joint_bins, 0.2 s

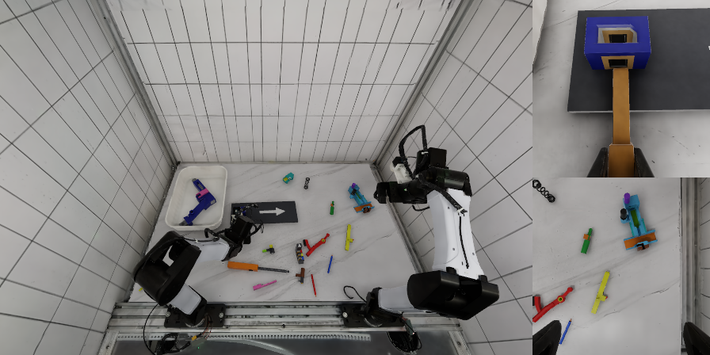R joints -16 81 94 -76 -8 -13, 311 -367 290, 47 1 -88, 0 -100 -1, 93. L joints -33 90 30 6 -24 -28, 314 174 30, 68 2 -74, 4 -100 0, 16. Camera -120 61 893, 65 0 -76, 0 -100 0

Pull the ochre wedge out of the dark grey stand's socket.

128 128 128 128 128 128 255 127 125 127 126 127 127 0
